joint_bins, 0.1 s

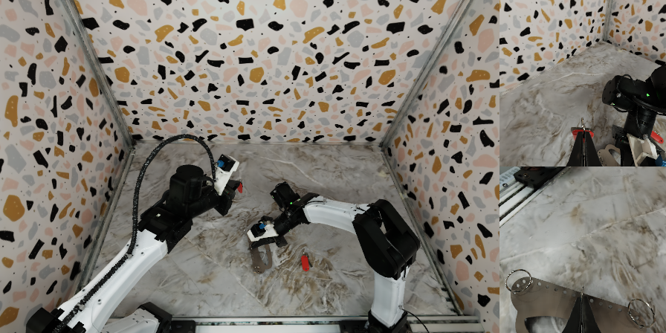R joints 36 114 70 -30 -51 -74, 239 35 58, -32 72 -61, 89 45 6, 2. L joints -27 65 55 -13 16 6, 316 95 281, 67 -65 -37, -69 -72 1, 2. Camera -115 75 875, 64 -2 -77, -1 -100 2

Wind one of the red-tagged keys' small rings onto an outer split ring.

125 120 116 148 125 143 0 128 128 128 128 128 128 0
